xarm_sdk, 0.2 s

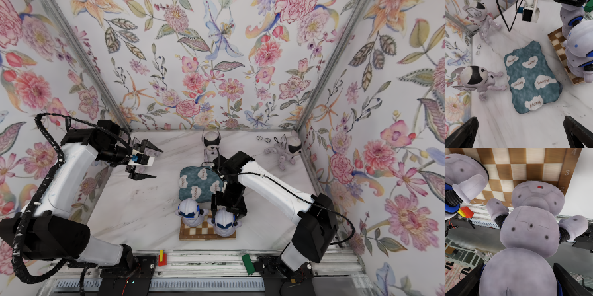R 136 -64 172, -44 25 -87, -7 -97 -24, 78. L 300 194 282, 16 -76 -64, -87 20 -46, 96. Camera -52 -59 796, 64 0 -77, 0 -100 0
right.set_servo_cartesian([136.2, -63.9, 172.5, -164.4, 26.0, 3.0])
right.set_gripper_position(683)
left.set_servo_cartesian([300.0, 193.8, 282.4, -144.4, -38.6, -127.2])
left.set_gripper_position(846)

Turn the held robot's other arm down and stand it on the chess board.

right.set_servo_cartesian([136.9, -63.2, 171.9, -163.4, 25.5, 3.5])
right.set_gripper_position(790)
left.set_servo_cartesian([300.2, 193.9, 282.5, -144.4, -38.6, -127.2])
